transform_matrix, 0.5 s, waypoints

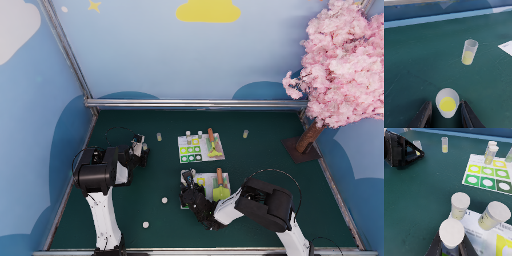R 297 83 21, 83 37 -41, 41 -91 0, 19. L 478 283 14, 86 -29 -42, -32 -95 0, 38. Camera -129 64 895, 65 -1 -76, 0 -100 1
right matrix: 0.379 0.409 0.830 0.297 0.166 -0.913 0.373 0.083 0.910 -0.004 -0.414 0.021; gripper: 0.019
left matrix: 0.400 -0.315 0.860 0.478 -0.132 -0.949 -0.286 0.283 0.907 0.001 -0.422 0.014; gripper: 0.038

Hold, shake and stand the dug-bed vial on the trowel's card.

right matrix: 0.379 0.409 0.830 0.297 0.161 -0.913 0.376 0.083 0.911 -0.009 -0.411 0.021; gripper: 0.036
left matrix: 0.402 -0.315 0.860 0.478 -0.132 -0.949 -0.286 0.283 0.906 0.002 -0.423 0.014; gripper: 0.007
